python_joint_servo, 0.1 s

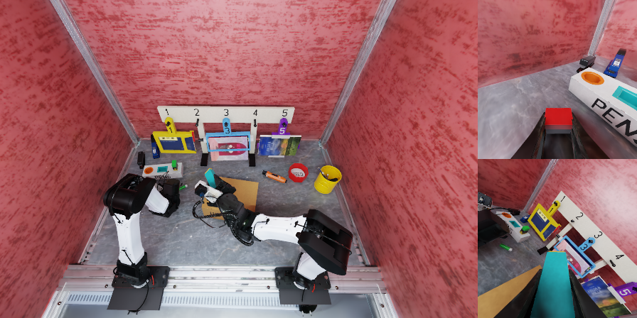R joints 61 89 43 41 33 -37, 293 37 235, 89 46 -7, 39 -65 65, 33. L joints -13 120 36 47 -66 -38, 373 376 29, 52 82 -25, 85 -53 3, 34. Camera -125 -63 881, 63 0 -77, 1 -100 0
right.servo_j([1.070, 1.545, 0.746, 0.720, 0.584, -0.644])
right.gripper.move(0.033)
left.servo_j([-0.220, 2.091, 0.626, 0.813, -1.153, -0.655])
left.gripper.move(0.034)

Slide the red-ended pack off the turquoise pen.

right.gripper.move(0.000)
left.servo_j([-0.220, 2.114, 0.629, 0.814, -1.200, -0.646])
left.gripper.move(0.000)
